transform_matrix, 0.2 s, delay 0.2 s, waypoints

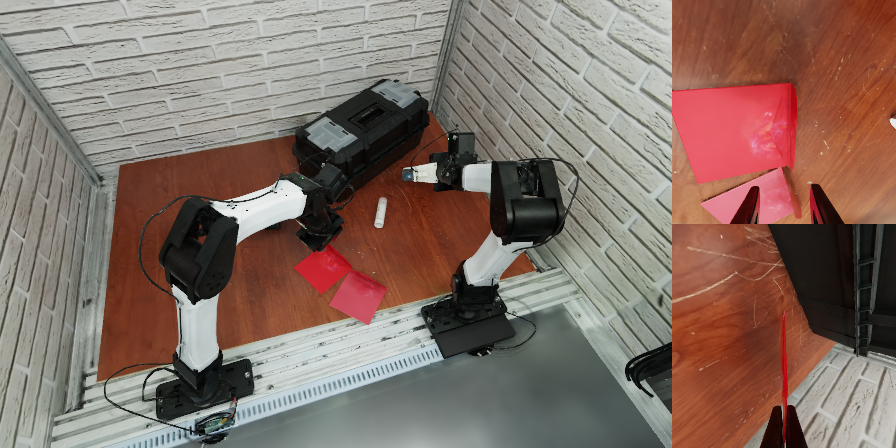R 383 -390 107, 75 -10 -65, 64 -9 76, 2. L 240 -35 92, 10 -22 -97, 44 -86 25, 31. Camera -274 96 877, 57 -17 -80, -29 -96 0
right matrix: 0.133 0.643 0.754 0.383 0.991 -0.092 -0.096 -0.390 0.008 0.760 -0.650 0.107; gripper: 0.002
left matrix: 0.890 0.444 0.104 0.240 0.456 -0.862 -0.224 -0.035 -0.010 0.246 -0.969 0.092; gripper: 0.031

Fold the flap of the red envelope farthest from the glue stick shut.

right matrix: 0.159 0.655 0.739 0.384 0.987 -0.096 -0.127 -0.396 -0.012 0.750 -0.662 0.105; gripper: 0.000
left matrix: 0.892 0.440 0.105 0.240 0.452 -0.866 -0.212 -0.035 -0.003 0.237 -0.972 0.092; gripper: 0.032
